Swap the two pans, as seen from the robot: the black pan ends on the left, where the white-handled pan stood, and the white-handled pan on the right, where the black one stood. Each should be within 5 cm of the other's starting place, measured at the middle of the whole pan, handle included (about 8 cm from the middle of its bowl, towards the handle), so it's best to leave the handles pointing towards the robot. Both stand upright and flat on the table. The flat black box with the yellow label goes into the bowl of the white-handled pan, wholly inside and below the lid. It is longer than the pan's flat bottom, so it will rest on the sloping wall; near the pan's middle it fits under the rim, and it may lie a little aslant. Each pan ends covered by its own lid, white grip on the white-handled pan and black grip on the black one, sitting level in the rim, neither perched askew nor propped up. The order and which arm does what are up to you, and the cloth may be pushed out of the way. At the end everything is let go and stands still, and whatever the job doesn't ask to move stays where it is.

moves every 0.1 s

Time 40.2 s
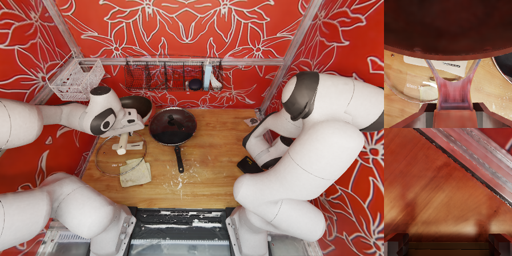C552 R601715346500600500563500422078e581563321 L415664367500600503596500530029e390553266

hold
hold
hold
hold
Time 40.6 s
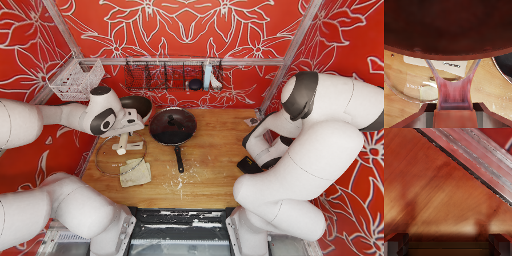C552 R601715346500600500563500422078e580563321 L415664367500600503596500530029e390553266

R502494502 L501498498
R503487504 L502496496500502500490
R507473508501497500500 L505489489499504500490
R508461512501495500500 L508482482499506500490
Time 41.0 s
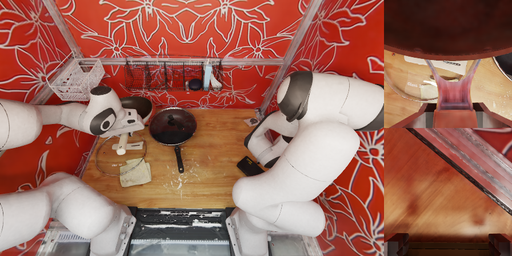C552 R602713346499600499563499423078e577561319 L416664366499600502596500529029e390554266

R506458516502480500500 L514471472498510499490
R503459519502467500500 L519463464499514498490
R501464520502456500500 L527458459499517498490
R502469521502451500500 L532457456499519497490
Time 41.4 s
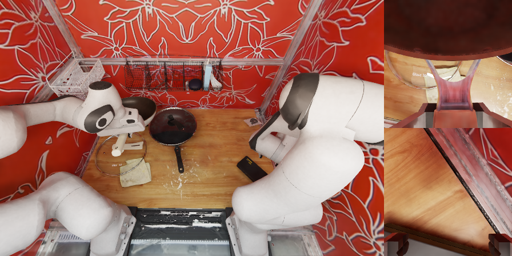C552 R605702352500600499582499443078e571555307 L419655359497600497598503520029e384558256

R504473522502447500500 L539461457499520496490
R507475524502444500500 L543465459499521496490
R509478526502442500500 L547471466498521496490
R511480526502440500500 L550475471498521497490
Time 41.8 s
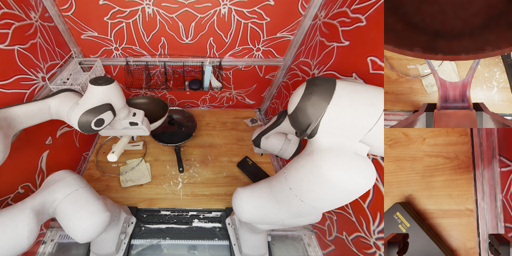C552 R604695357500600501600500493078e572552299 L430644348498600496600502503029e375566247

R510485521504439500500 L553478479498520498490
R509489517505438501500 L556480486498519499490
R507494510506438503500 L559483494498519499490
R505498506506438504500 L561487499498518500490
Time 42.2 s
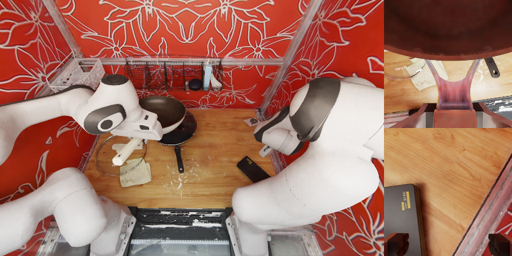C552 R605691361496600504582501557078e571552297 L446638341499600496599500484029e371565252

R504502502507437506500 L564492506498518500490
R503506498507436508500 L568497511498517501490
R503510493506435510500 L571502516498517500490
R504514490506434511500 L574506519498516500490
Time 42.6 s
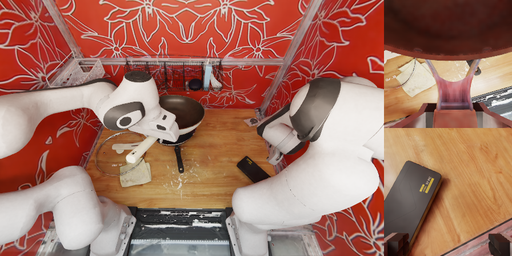C552 R604692359486599504539502592078e572552297 L463635342499600497595500470029e378559263

R504519485504434512500 L576510521499515500490
R506523482503434513500 L577513521499514500490
R508527480500439513500 L579517520500512500490
R509528480499444512500 L581521519500511499490
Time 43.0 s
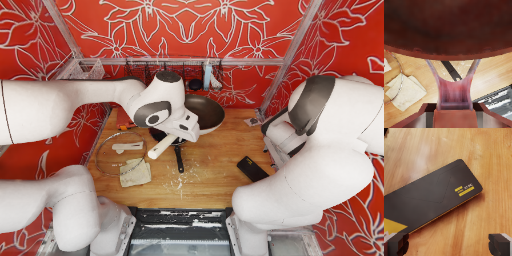C552 R602696353474596495484501599078e572553300 L480637345498600498592501460029e390552274

R509526484497455509500 L583528517500508499490
R509524486496461507500 L585534515501506498490
R509520492497472505500 L584543511502502498490
R509516496498480504500 L582549507502497497490
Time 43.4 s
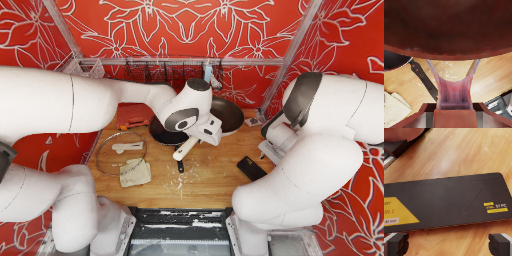C552 R601701346470593480445500584078e573555308 L505644347500600502589501454029e411550285

R510511501499487502500 L576557501503492497490
R510508503499492501500 L570562497503487497490
R510506505500495500500 L563567495504484497490
R509506505500496500500 L557569495505482498490
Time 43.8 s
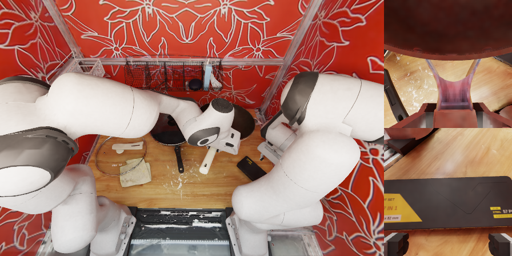C552 R602702345470593477440500580078e573556309 L523657344502600506593500462029e428553291

R509506505500496500500 L553572497506481498490
R509506505500497500500 L551573498507480498490
R508506504 L548575500506481499490
R506505502 L545576502506482499490e566544523
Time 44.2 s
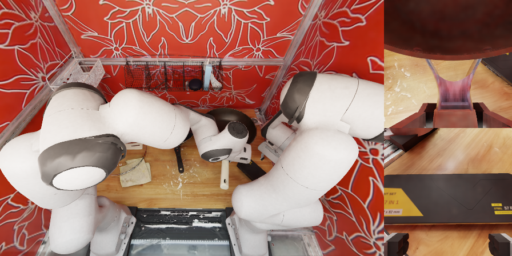C552 R603703346470593477438500579078e574557311 L537675340503599513598500481029e445560296

R503503501 L533573506504487500490e557543522
L522569509503491500490
L511559510501495500490
R498498501 L504551509500497501490
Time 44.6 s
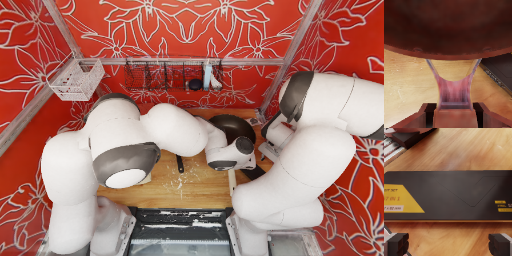C552 R604704346471593476437501578078e574558313 L547694339502599517600499491029e460571301

R498498501 L499540509
R498498500 L497533509
R498498500 L495526508
R498498500 L494523508
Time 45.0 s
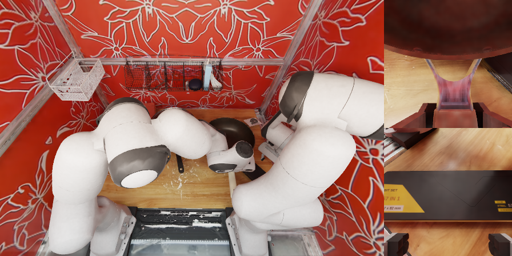C552 R604704346471593476437501578078e574558313 L548700339502599516600499492029e464575302

R498498500 L492519508
R498498500 L492517508
R498498500 L491515508
R498498500 L491515508
